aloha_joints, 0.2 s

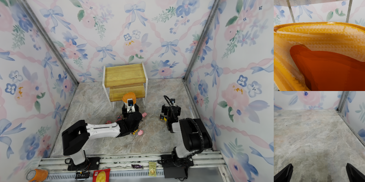R joints 3 90 20 46 16 3, 375 -334 74, 88 -23 -41, -22 -97 7, 92. L joints -64 104 61 22 -72 -15, 330 -6 204, 98 15 -13, 14 -99 -9, 67. Camera -100 -71 892, 62 1 -78, -3 -100 -3
[-1.120, 1.822, 1.069, 0.390, -1.255, -0.259, 0.73, 0.046, 1.563, 0.343, 0.796, 0.282, 0.051, 1.00]

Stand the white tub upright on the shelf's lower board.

[-1.139, 1.888, 1.153, 0.497, -1.240, -0.215, 0.66, 0.046, 1.563, 0.343, 0.796, 0.282, 0.051, 1.00]
